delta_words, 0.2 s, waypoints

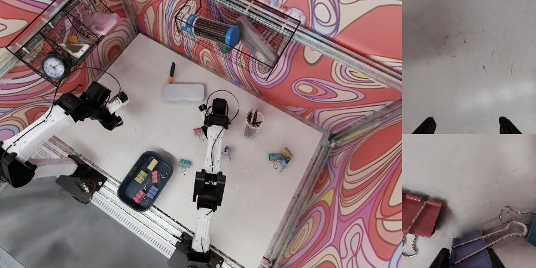R 54 1002 335, -4 98 20, 87 -6 49, 31. L -359 900 356, 21 96 18, 68 -1 -73, 56. Camera 1037, 0 95 30, 100 0 0

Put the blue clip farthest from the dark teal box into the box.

R tipaway 0 close 31 L right 0 open 1
